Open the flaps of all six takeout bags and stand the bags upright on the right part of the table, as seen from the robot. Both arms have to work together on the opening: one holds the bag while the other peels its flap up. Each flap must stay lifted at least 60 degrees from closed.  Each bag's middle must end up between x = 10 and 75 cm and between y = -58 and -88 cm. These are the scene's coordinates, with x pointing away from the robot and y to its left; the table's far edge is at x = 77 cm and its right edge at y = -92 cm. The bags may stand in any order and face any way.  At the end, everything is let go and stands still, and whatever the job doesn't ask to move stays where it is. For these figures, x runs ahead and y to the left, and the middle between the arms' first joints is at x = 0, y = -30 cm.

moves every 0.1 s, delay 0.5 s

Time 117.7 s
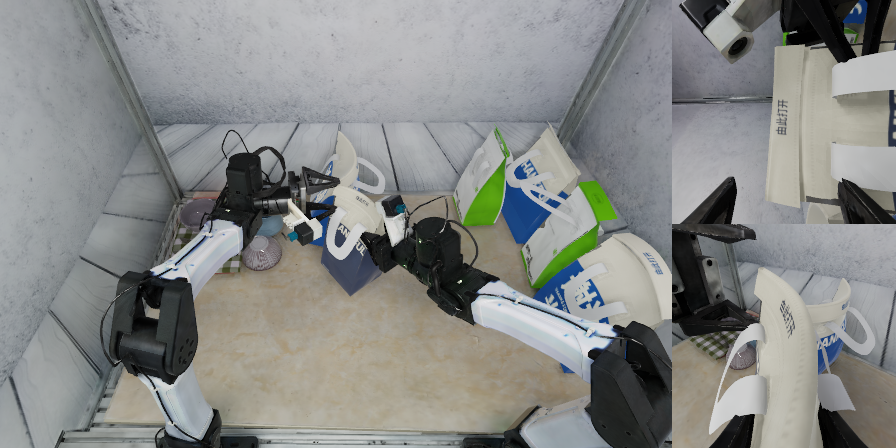C549 R515647378443522579581500558048 L498637390597511522490599495070

R499504498 L498470500
R499506498497499499490 L496467497
R500509497496499498490 L494464495504498499500
R500513497495499497490 L494461495506499499500
R500514496495499497490 L495456494507499498500
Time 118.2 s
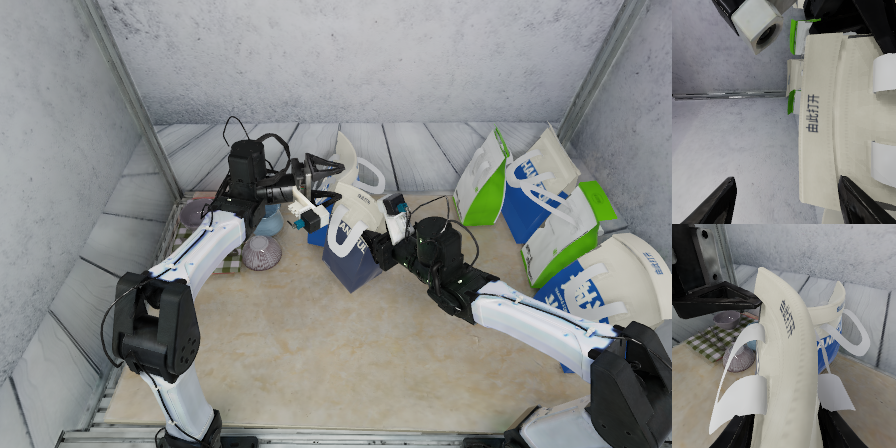C549 R516646378444520580582500557048 L499629392596512524489599494070

R499513496495499497490 L495452493509499498500
R497512495496498497490 L493453494510499498500
R495501496 L485465486507499499500
R498488503505500503490 L478480478
R500480507508502505490 L480491480
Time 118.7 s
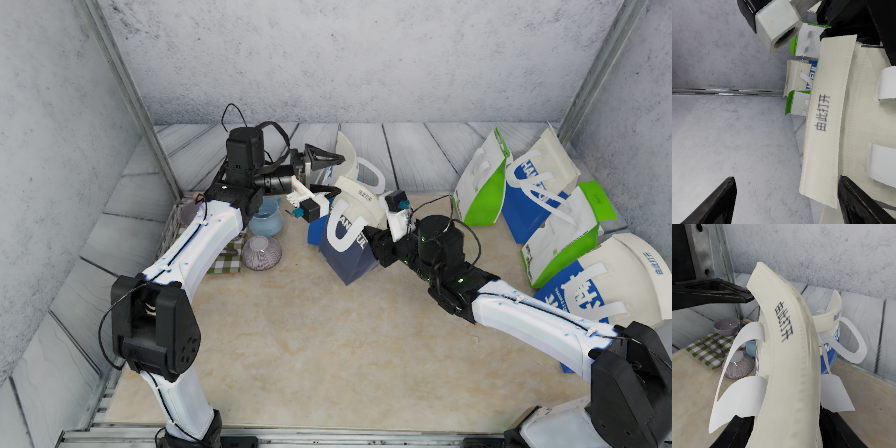C549 R516644379445517581583501556047 L498623391596515523488599488070

R500479507508502505490 L487493482
R501480507507502505490 L494497488
R501482506506502505490 L496502493
R501486505505502504490 L497503494
R501489503504501503490 L497503495
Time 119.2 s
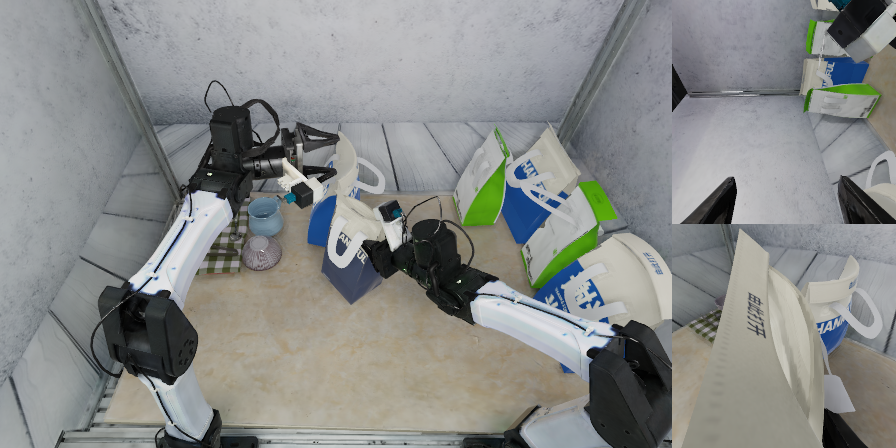C549 R515653376443530577580501559047 L494610388596511526490599495070

R501494502 L497500495
R501497501 L497496495
L498495496
R502501500 L499497497
R502501500
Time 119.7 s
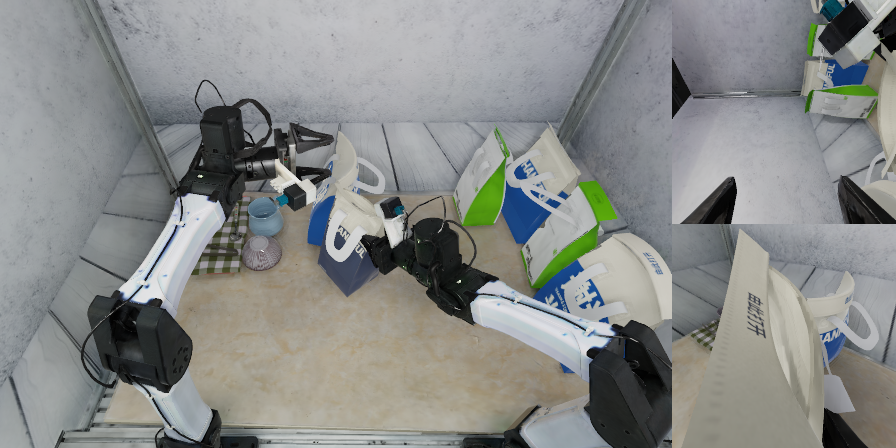C549 R515648377442523578580501559047 L494610387596511525490599495070

L500502502
L500502502
L500502502
L500502502
L500502502
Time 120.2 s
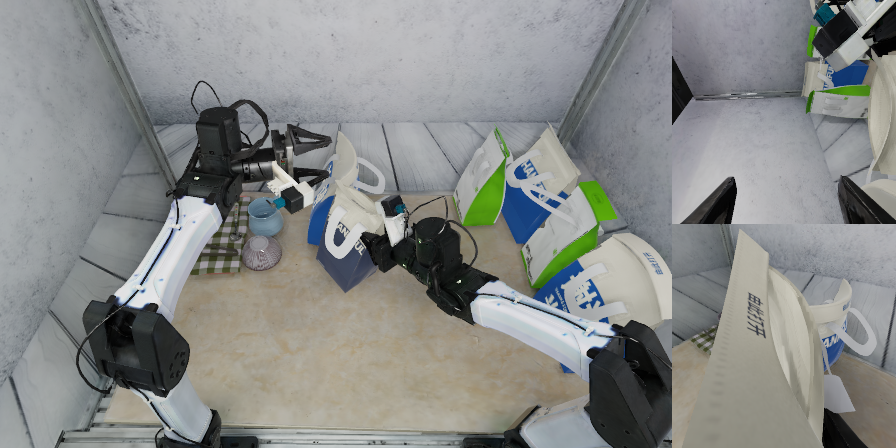C549 R514647378442521579581500559047 L493608385596511525490599497070

L500501502
L500501502
L501501502
L501501502
L500501502
L500501502
L501501501
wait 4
R509501500499502499490 L498501501491497497500
R518503500497503498490 L495501499482495495500
R539500504496507497490 L489503495468490490500
R553497506496510497490 L483500489458486487500
R565493510496513497490 L476496480450482482500
R568493511497514497490 L473489475446479478500
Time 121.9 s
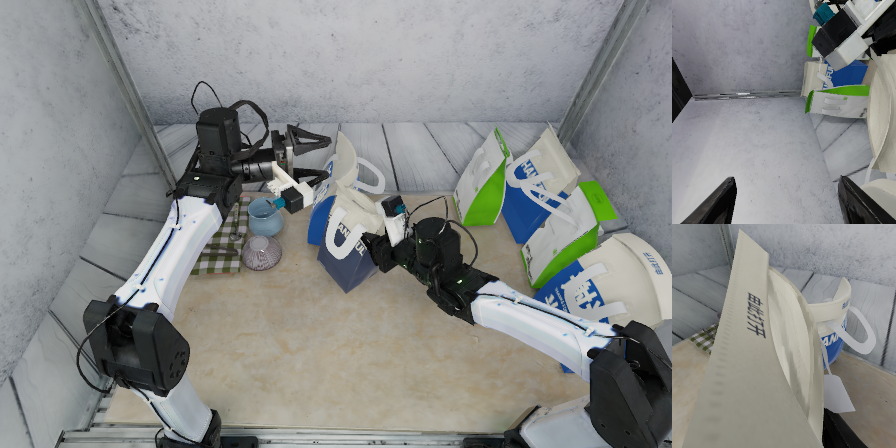C549 R515648378443522579581500559047 L493609385596511525490599496070

R564495513497514497490 L471491472443478474500
R558496514497513498490 L471493474443477471500
R553494515497511498490 L471499476443477468500
R553490517498511499490 L471500478444477465500
R556481521502512500490 L471500478446477462500
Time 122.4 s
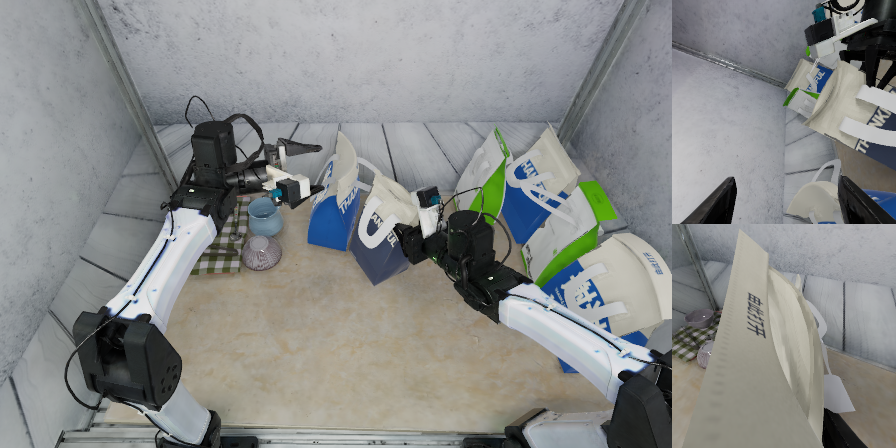C549 R539644382460525588591500542047 L487613380593513534508584447070

R559477525505512500490 L471499478448476460500
R563485530505513499490 L471499477451477458500
R566493535505513499490 L471499478453477457500
R561502536504511499490 L470501478455477454500
R555504535504510499490 L471503478456477452500
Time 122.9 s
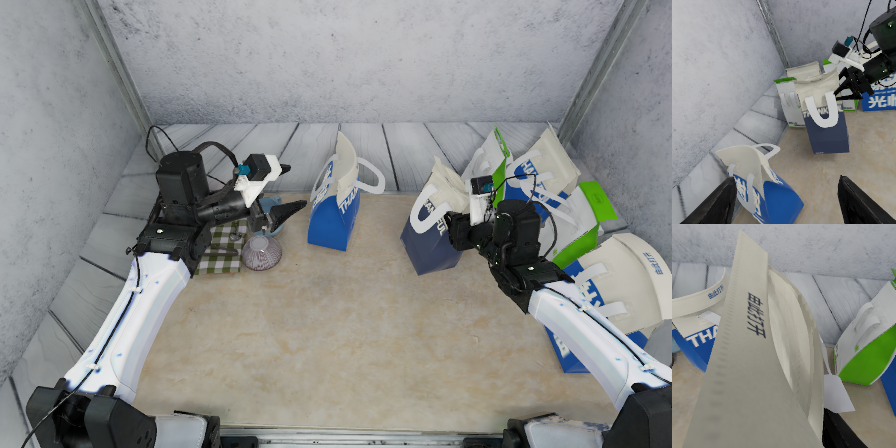C549 R567642387483528594598500518047 L478613369585511551548522415070

R539503531505506498490 L471507477458477449500
R526501528507503498490 L471507477460477448500
R513503523507500498490 L471508478464479448500
R507507519507499498490 L471508479468480450500
R501512514505498499490 L475507482475483458500
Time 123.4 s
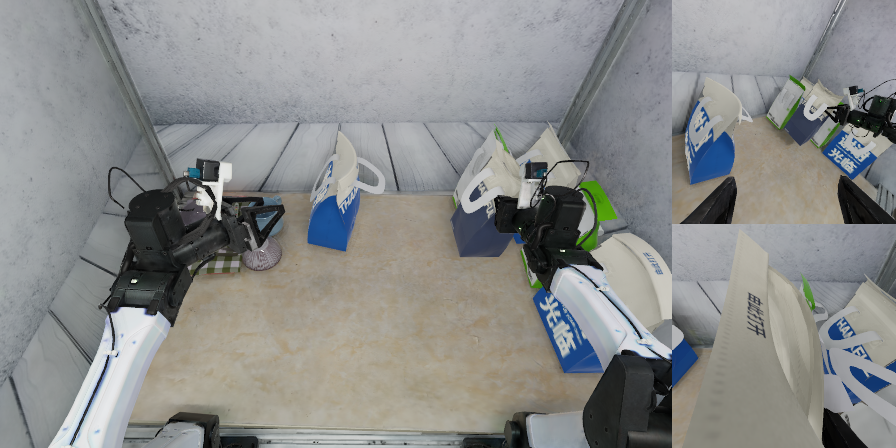C549 R596644397506529596600499494047 L468613360573507568560447441070

R499520511503497499490 L479506485481486465500
R497522508 L484503489488489474500
R497520508500497500490 L487504492491492481500
R497520505498497500490 L491503495495494488500
R496521504496497501490 L493500495498495493500
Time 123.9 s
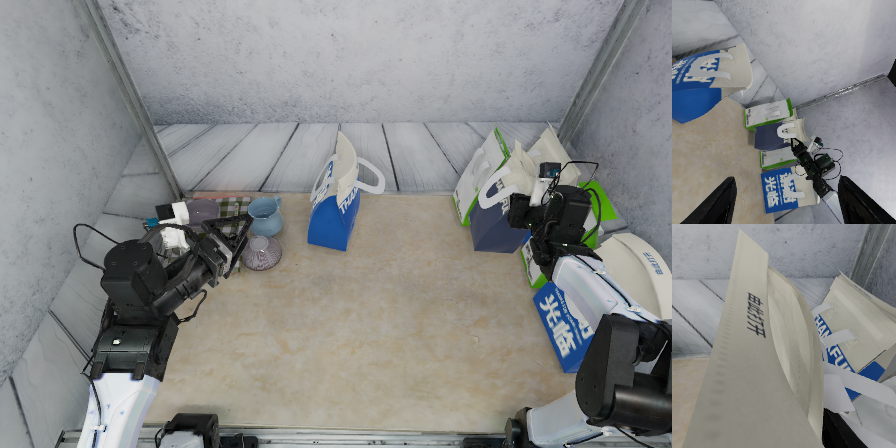C549 R604649402512525596599499488047 L457615352556502583524404486070

R496519503496497501490 L495499496500496496500
R496515504497497500490 L496498496501497498500
R496512504498497500490 L497499497
R496512504498497500490 L497498497
R496512504498498500490 L497499497
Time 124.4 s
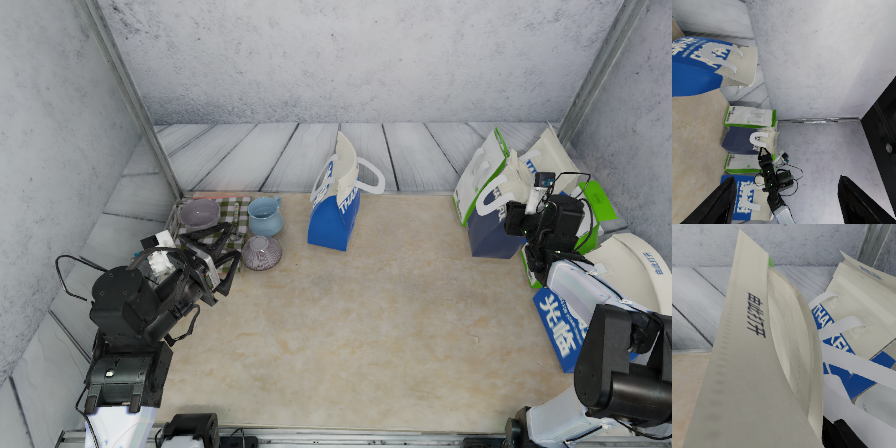C549 R604656402512528595599499488047 L452616349549500587501400499070

R496511505498498500490 L497498497
R497509504 L497498498
R498504503 L498498500
R498499502
R498497502
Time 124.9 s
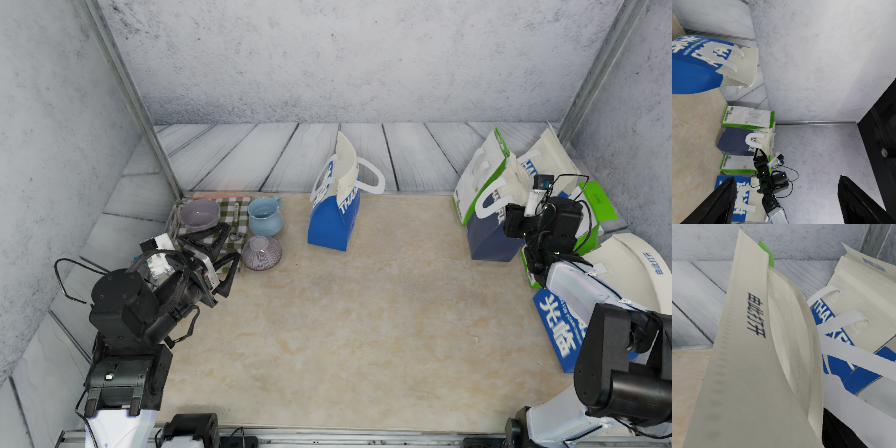C549 R604657402511529595599499488047 L452616348548499588500400499070

R499497501
R500498501
hold
hold
hold
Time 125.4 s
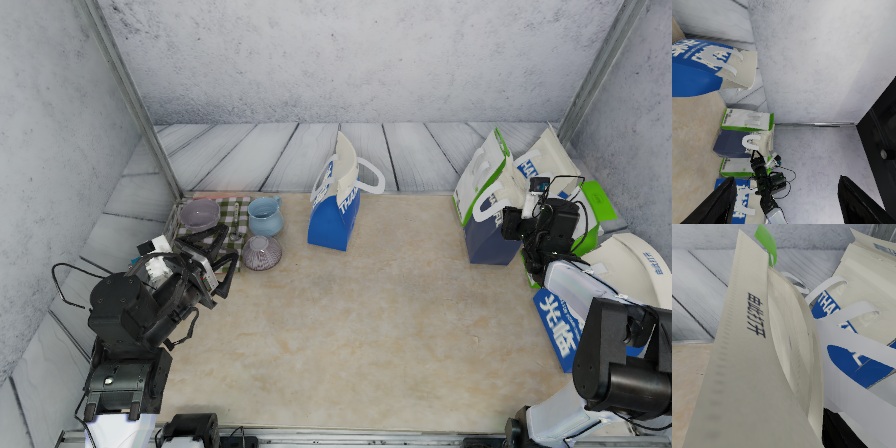C549 R603660403510531595599499490047 L451616348547499588500400499070

hold
hold
hold
hold
R500499500500500501514
R500499499499500501512
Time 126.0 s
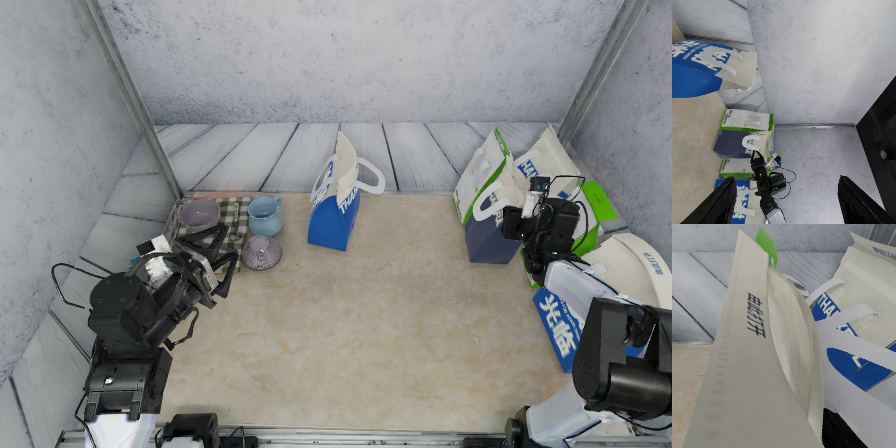C549 R603660403510530595599499490047 L451615348547498588500400498070

R500494500499500501533
R500489500500500501522
R500485497501499500512
R499485493503499500500
R498484481504499500500
R496479471506499500500
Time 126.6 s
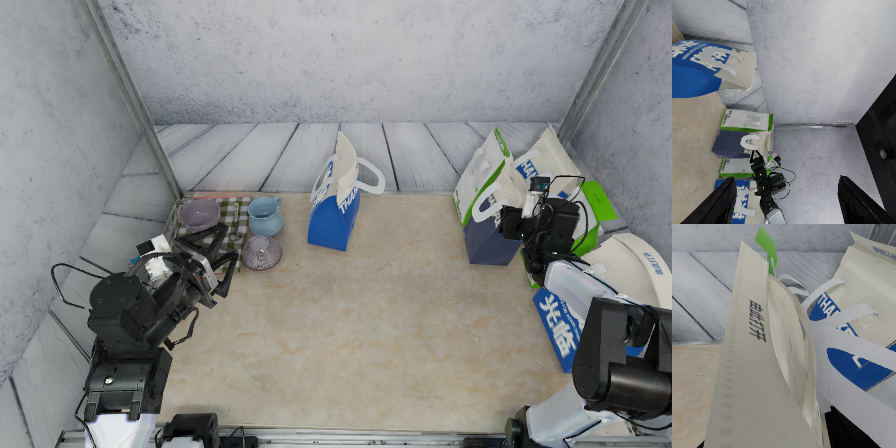C549 R604660403510530595599499490068 L451615348547498588500400498070

R498480456506502500500
R502482449505504500500
R491489457502509501500
R479496469499512501500
R456506483495512502500
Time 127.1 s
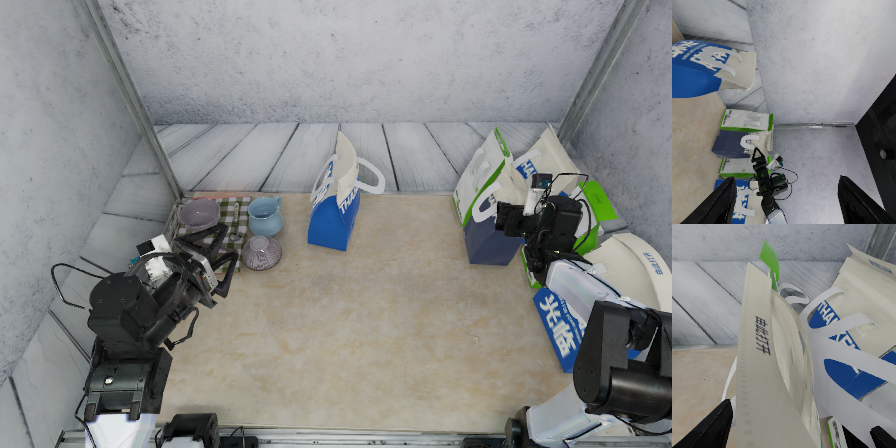C549 R602656401509527596600499491080 L451615348547498588500400498070

R444514489493512503500
R439515495492512502500
R439511501493512502500
R440507510494512501500
R440504514496511501500
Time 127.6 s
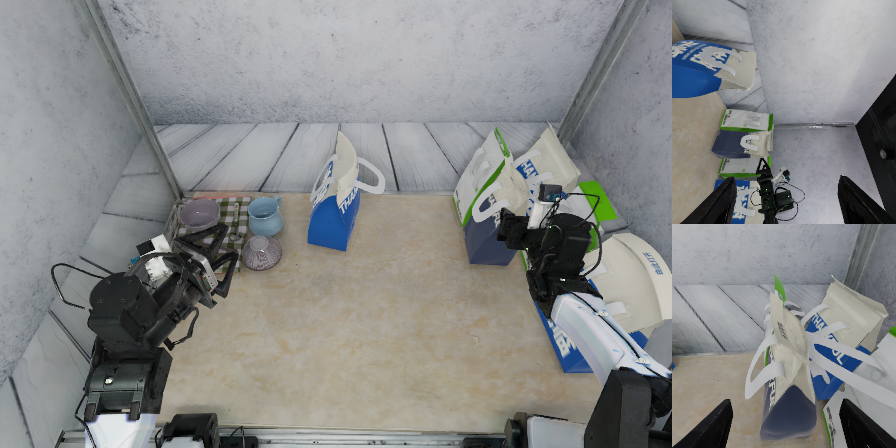C549 R592647388512518597599498488080 L451615348547498588500400498070

R441505515497511500500
R440507515498510499500
R440509514498510499506
R439509513499510498506
R438510512499509498505
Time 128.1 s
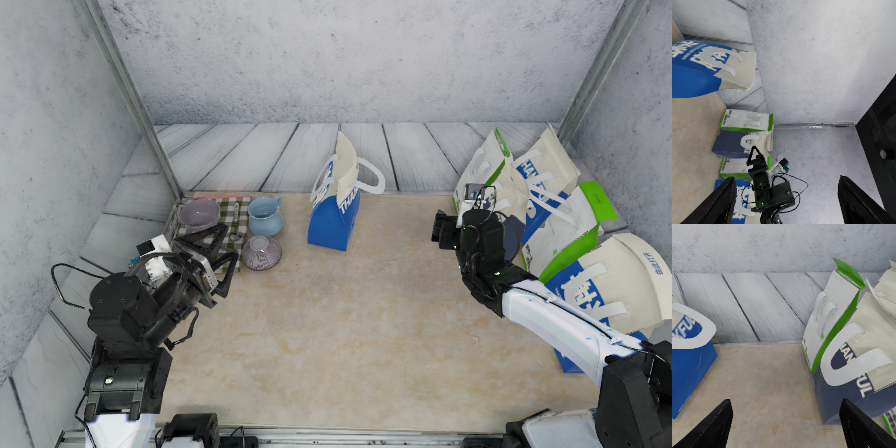C549 R557650391511525596599499489080 L451615348547498588500400498070

R438511510500509497500
R439513509500508497500
R440514508500508497500
R449514507500507497505
R457513506500506497505
